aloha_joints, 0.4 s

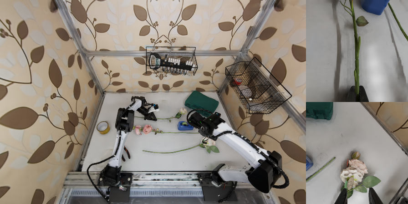R joints 33 75 65 -80 40 71, 226 -284 191, 34 -53 -77, -65 -73 21, 26. L joints -14 153 125 -72 54 74, 422 56 18, -29 -76 -58, -93 8 36, 2. Camera -126 65 905, 64 1 -77, 0 -100 -1
[-0.252, 2.662, 2.186, -1.254, 0.946, 1.287, 0.02, 0.579, 1.316, 1.135, -1.403, 0.692, 1.246, 0.28]

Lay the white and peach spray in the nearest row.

[-0.250, 2.673, 2.194, -1.292, 0.946, 1.292, 0.00, 0.579, 1.316, 1.135, -1.403, 0.692, 1.246, 0.29]
